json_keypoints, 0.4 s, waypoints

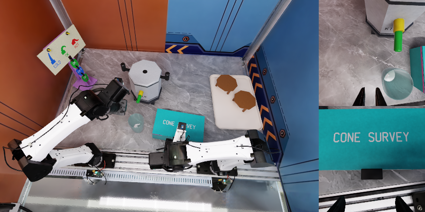R 72 -92 149, 57 -7 -82, -13 -99 0, 63. L 212 179 223, 50 -6 -86, -13 -99 -1, 15. Camera -141 -9 913, 46 1 -89, 6 -100 2
{"right": {"points": [4.3, -83.4, 247.2, 77.8, -51.2, 148.8, 66.9, -133.3, 148.7]}, "left": {"points": [151.8, 186.0, 326.3, 209.5, 161.5, 222.5, 214.1, 196.1, 222.8]}}

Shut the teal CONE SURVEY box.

{"done": true}
